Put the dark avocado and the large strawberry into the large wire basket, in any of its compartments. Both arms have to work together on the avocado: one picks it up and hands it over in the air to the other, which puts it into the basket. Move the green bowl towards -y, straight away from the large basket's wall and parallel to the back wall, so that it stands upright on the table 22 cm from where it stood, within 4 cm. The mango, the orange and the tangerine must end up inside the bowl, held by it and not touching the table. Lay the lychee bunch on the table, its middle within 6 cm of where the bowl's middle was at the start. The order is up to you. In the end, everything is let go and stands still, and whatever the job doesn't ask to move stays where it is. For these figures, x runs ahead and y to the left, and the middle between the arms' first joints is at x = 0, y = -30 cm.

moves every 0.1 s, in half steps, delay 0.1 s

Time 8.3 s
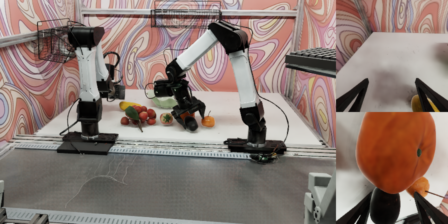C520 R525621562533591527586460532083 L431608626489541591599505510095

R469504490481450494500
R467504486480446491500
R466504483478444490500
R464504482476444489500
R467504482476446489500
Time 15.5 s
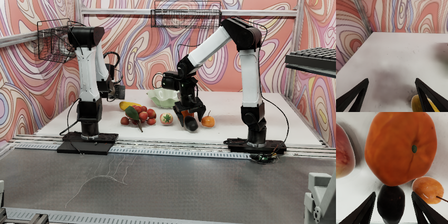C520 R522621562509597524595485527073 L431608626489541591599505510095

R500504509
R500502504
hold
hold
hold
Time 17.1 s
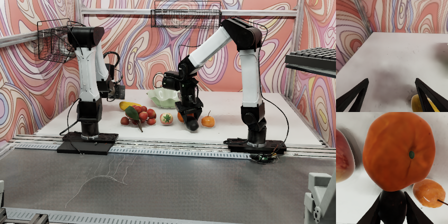C520 R523619562508597525596486525041 L431606624490539591599504509095

R506428497500510512490 L542416453520514481491
R493442505498516515490 L540436452512514482494
R490460506498514512490 L532472458502512485500
R483462506497518519490 L536476456500514484495
R475460509496520523490 L540474452501516482495
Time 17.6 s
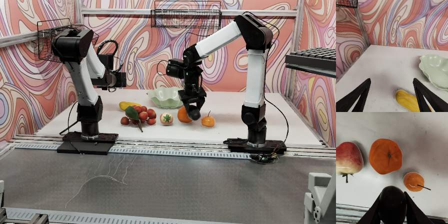C520 R524609563504596526597491520041 L438588617500525597600494502085

R466454516498524529490 L547464444502520480500
R468460512499520527490 L539472455502516485500
R465460513497522530490 L540480453497518485500
R459460516497524535490 L549486449494522483500
R453458522499524536490 L551482446495524481500
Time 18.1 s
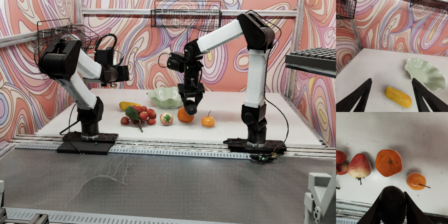C520 R521604566496597525600502508041 L445580608513519597598485490082

R443454528501526544490 L554476443495526479494
R433450534501528551490 L554482443493528480494
R429448538501530556490 L561486440490532481495
R425446541500530557490 L562486438487534482500
R419444544501528560490 L564490437487534482500
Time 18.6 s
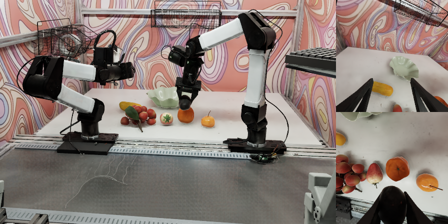C520 R515600572481595526597522491041 L456575597533517593592473472075

R417444548502528563490 L564490437485536482500
R415442554502528567490 L564496437485536482500
R413440557502528567490 L563500439482534483500
R414442560501526569490 L561500468486526488500
R415446558499522568490 L557502497490518490500
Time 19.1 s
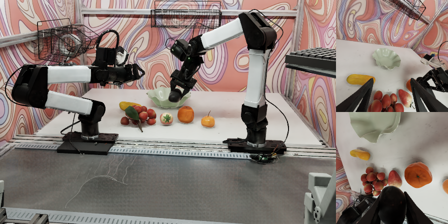C520 R505594580458585532583550474041 L469577586555522581581463455075

R418450562499520568490 L534494512495508493500
R420456563497518567490 L521476512503504490500
R420458563496514569490 L511456504510504485500
R419452565498512570490 L509454500510504485500
R433454547501506556490 L507458499509504487500
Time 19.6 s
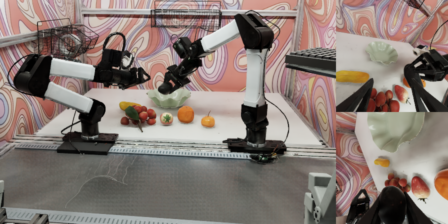C520 R496590592439569537558572461041 L472581587557527578580461455075

R437450543503502552490 L507464499508502490500
R442448539502500549490 L504468500507502492500
R445452541503500548490 L504474502506500494500
R453458536503498540490 L502482501
R456456530505496537490 L500492500
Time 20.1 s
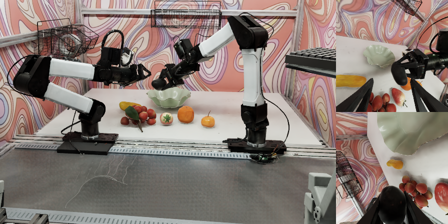C520 R490588599428557539540581457041 L473577587558522578578459453075

R459454525506496535490
R461452524507496533490
R464452524508494532490
R465452522509494530490
R467452523510494528490
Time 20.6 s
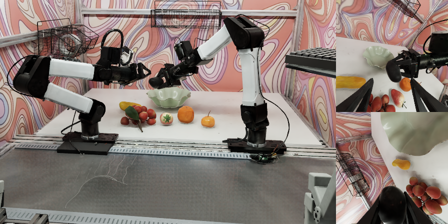C520 R488588603423549539531584455041 L473576587558521578578459453075

R466452520509494525490
R471452516510494524490
R473452512509494521490
R475450512512494520490
R475452512511494517490
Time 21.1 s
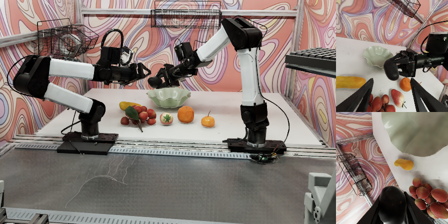C520 R486587604421546539527585454041 L473576587558521578578459453075

R478454511512494516490
R478456511510494515490
R481460510510496515490
R484468507508498511490
R491482504505498507490
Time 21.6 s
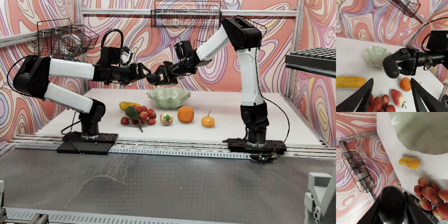C520 R484583605417540539523588458041 L473576587558521578578459453075

R496492503
hold
hold
hold
hold
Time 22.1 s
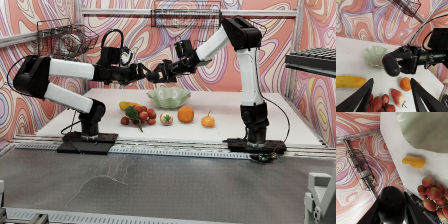C520 R483582605416538539521589459041 L473576587558522578578459453075

L514504512
L524508527
L532508538
L532500538
L524480527509500491500
L521472523512500491500
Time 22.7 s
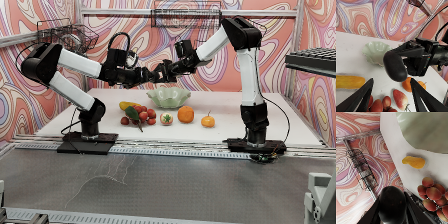C520 R483582605416538539521589459041 L477583593557529577580460456075

L519472520512500491500
L518478521509500491500
L514486517508500493500
L513488514507500495500
L513488514507500495500
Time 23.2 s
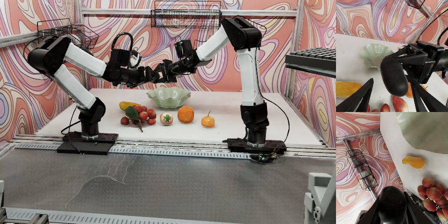C520 R483582605416538539521589459041 L480582596557526577580460455075

L515488515507500495500
L515490515506500494500
L512488511506500494500
L507484508506500494500
L504484505506500494500
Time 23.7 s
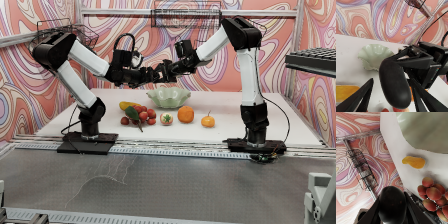C520 R483582605416538539521589459041 L481583598557526578579460455075

L505486503506500494500
L504488502505500496500
L504490502
L502494501
hold
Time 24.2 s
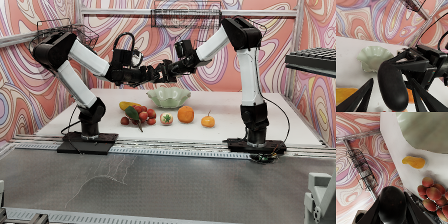C520 R483582605416538539521589459041 L482581598558523578579459454075

hold
hold
L500504500
L500506500
L500506500
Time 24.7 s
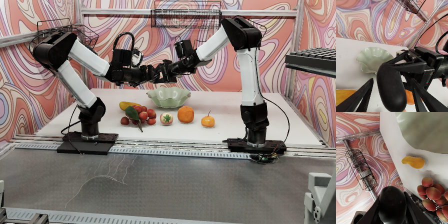C520 R483582605416539539522589459041 L482580598558522578578459453075

hold
hold
L498502499500500500460
L498502499500500500460
L501502498500502500460
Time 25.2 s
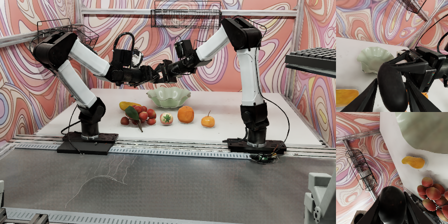C520 R483582605416538539522589459040 L481581599556523579580459455045

L505500496500504500460
L505500496500504500460
L503500495500504500460
L505500496
L505500496
L503500495
L503500495
L503500495
L503500495
L505500496
L503500495
L502500496
L502500496
L504500497
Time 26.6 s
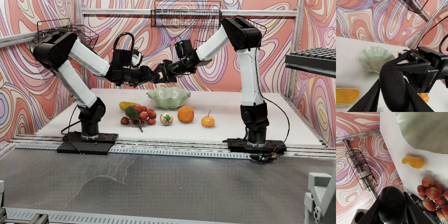C520 R483582605416538539522589459040 L481581599557523579579459455044

L504500497
L504500497
L504500497
L504500497
L504500497
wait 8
R500498500500500500523
R500498500500500500523
R500498500500500500521
L483500514502490501490
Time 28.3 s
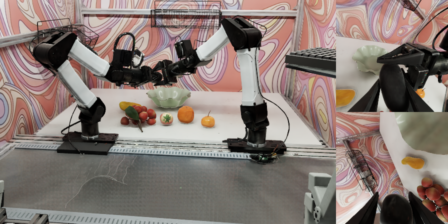C520 R484582605417539539522588459062 L485580596564522574574458448044

L474504522501482503490
L475504520501484503490
L476506519501484503490
R520488488 L480504516501486503490
R544478479 L487506511499490502490
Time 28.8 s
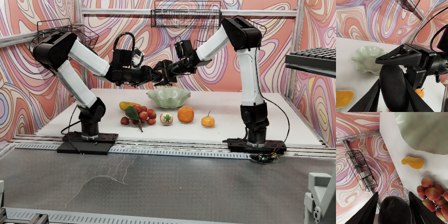C520 R484582605417539539522588459062 L483580597561522576576458451044

R565470470 L492504507499494502490
R578462466501500498500 L496504503
R581476474503502495500 L500504500
R581500481500504488500 L501504498
R575534496497508480500 L476490498499496511490
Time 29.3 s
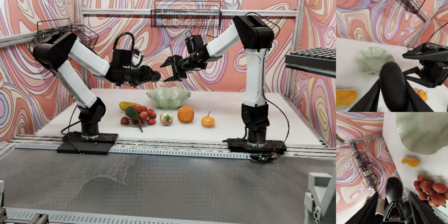C520 R498576603419539543521589460062 L482580598558522578578459453044

R568552505496510475500 L451474498501490519490
R548546504495508479500 L451470498501492519490
R548546508496508477494 L446462502499490527490
R551548515496510477494 L441468508494488536490
R547544514497510480500 L446478507492490535490
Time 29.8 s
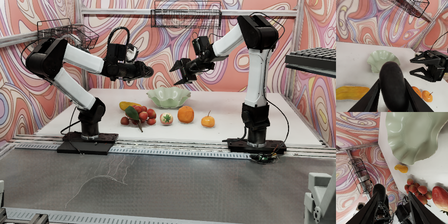C520 R507582605426549547530586458057 L472574599549525583586468459044

R548550517496510477500 L439474503493488537490
R549558518494510474500 L435476498491488541490
R546558516493508476500 L439478498490490538490
R549558518493510476495 L435468498491490536490
R547552522495508477495 L431468496489488540490
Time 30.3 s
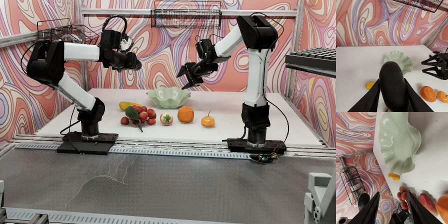C520 R515590609436558551538581455055 L460566601535535587594486468044

R544544520495508479500 L438472493490490535490
R542546523494508478500 L436466492487490536490
R540544527495508477500 L432468490484490537490
R535540528495506479500 L434468491485490535490
R519542527497504485500 L433466488485490535490
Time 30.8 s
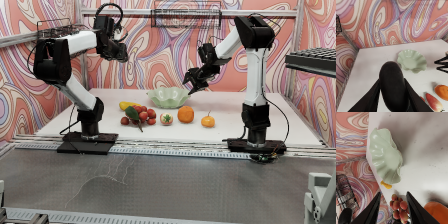C520 R522598614446566552545575452052 L446556602517542589598505479044

R506542526497504489500 L431470485482490536490
R495538525498502492500 L433466486482490533490
R493520521 L431462485482490533490
R496502516 L433462481480490532490
R497490514 L431462480478490531490
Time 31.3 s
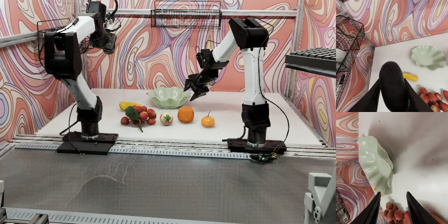C520 R523605616451571550549570448052 L432547602499549587596523488044

R498490512 L431460476478490531490
R498490512 L429460475476490530490
R499492511 L430460473475490529490
R498494508 L454476475479496521490
R499498506 L455476473479496518490
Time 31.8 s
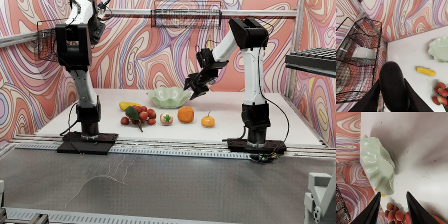C520 R522604617450570551549572450052 L418537601481555581592540495044

L452476471476494519490
L440452469478492522490
L460466473484496516490
L463476472481496514490
L467484473478498511490
